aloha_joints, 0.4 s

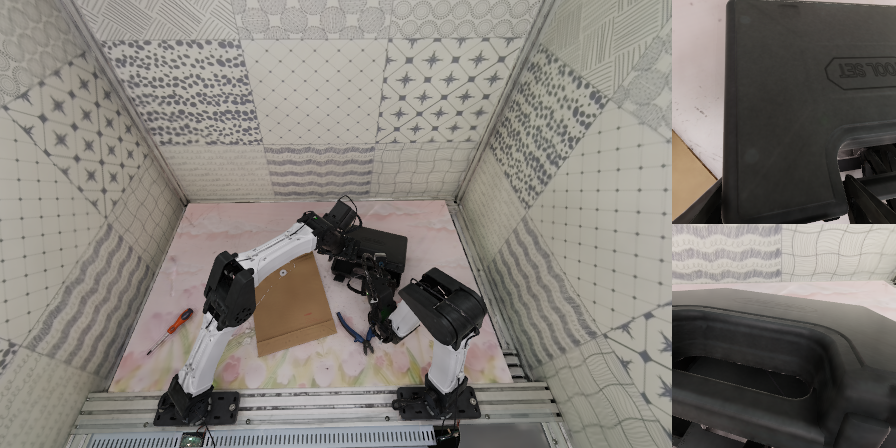R joints 33 105 22 62 35 12, 363 -184 68, 94 -8 -32, -8 -100 2, 23. L joints -44 132 120 -51 -2 -22, 403 -78 118, 33 -29 -90, -39 -91 16, 80. Camera -110 -42 874, 64 -1 -77, -2 -100 0
[-0.766, 2.307, 2.095, -0.895, -0.037, -0.388, 0.86, 0.584, 1.832, 0.375, 1.083, 0.617, 0.209, 0.24]

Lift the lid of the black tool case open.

[-0.766, 2.333, 2.120, -0.877, -0.026, -0.384, 0.83, 0.574, 1.834, 0.391, 1.087, 0.581, 0.191, 0.13]
